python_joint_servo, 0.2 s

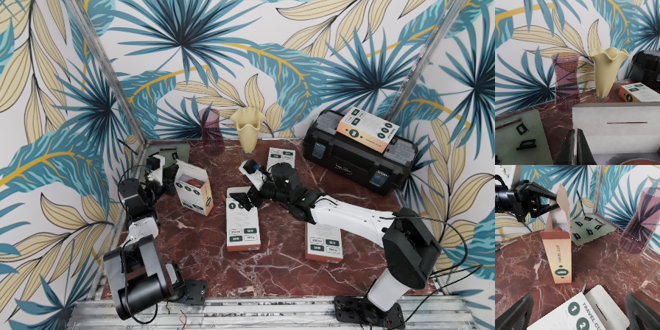R joints 50 98 65 14 -16 -7, 295 123 213, 36 86 -36, 92 -39 -2, 90. L joints 32 67 23 41 51 4, 340 357 216, 94 -34 -8, -34 -94 0, 2. Camera -135 55 883, 61 6 -79, 10 -100 0
right.servo_j([0.865, 1.716, 1.137, 0.237, -0.279, -0.127])
right.gripper.move(0.090)
left.servo_j([0.552, 1.178, 0.396, 0.710, 0.898, 0.067])
left.gripper.move(0.002)

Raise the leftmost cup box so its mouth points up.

right.servo_j([0.871, 1.719, 1.151, 0.262, -0.275, -0.126])
left.servo_j([0.553, 1.176, 0.377, 0.712, 0.940, 0.080])
left.gripper.move(0.000)
